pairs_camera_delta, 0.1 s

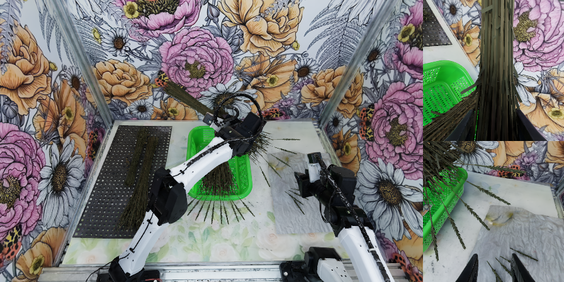R 323 116 794, -17 -34 93, 97 -20 10, 37. L 39 -73 861, -36 -45 82, 53 -82 -22, 46. Camera 865, 2 -65 -76

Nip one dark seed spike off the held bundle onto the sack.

R: position x=-56 y=+12 z=+0 rotation rx=-1.6 ry=-7.9 rz=-9.1 grip=+1 | L: position x=-3 y=-6 z=-8 rotation rx=+3.3 ry=-0.8 rz=-2.4 grip=-44
